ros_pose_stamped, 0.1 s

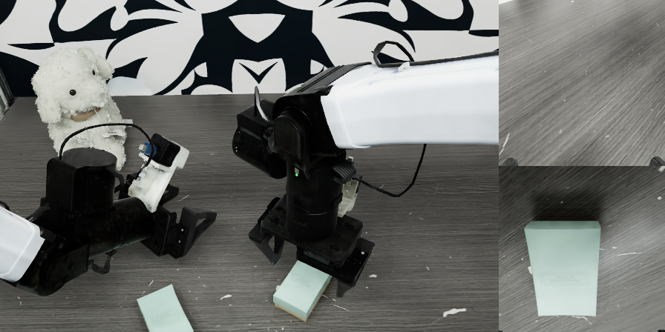R 219 -72 79, -1 -1 -100, -52 -85 1, 91. L 335 95 80, 68 -59 -43, -66 -75 0, 77. Camera -138 -25 570, 75 5 -66, 3 -100 -4
right_pose: {position: {x: 0.2188, y: -0.0720, z: 0.0789}, orientation: {x: 0.963, y: -0.270, z: -0.002, w: 0.004}}
right_gripper: {position: 0.0906}
left_pose: {position: {x: 0.3352, y: 0.0947, z: 0.0799}, orientation: {x: 0.791, y: -0.295, z: 0.502, w: 0.188}}
left_gripper: {position: 0.0766}

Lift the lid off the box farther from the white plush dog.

right_pose: {position: {x: 0.2206, y: -0.0717, z: 0.0776}, orientation: {x: 0.963, y: -0.270, z: -0.002, w: 0.004}}
left_gripper: {position: 0.0756}
